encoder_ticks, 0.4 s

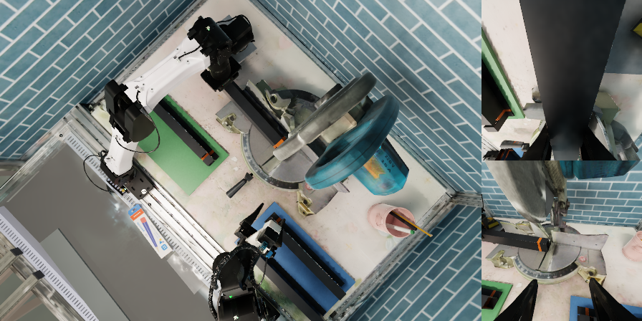R joints 60 60 44 -16 47 24, 255 -106 250, 92 14 -37, 15 -99 0, 63. L joints -4 131 126 -85 5 -91, 439 254 128, -1 -9 -100, 100 -6 0, 30. Camera 280 24 909, 3 4 -100, 70 -71 0
2736,2733,2552,1861,2584,2326,63,2007,3541,3481,1086,2108,1008,30

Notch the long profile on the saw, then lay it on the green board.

2726,2818,2747,1784,2635,2312,64,1993,3574,3513,1092,2119,998,0
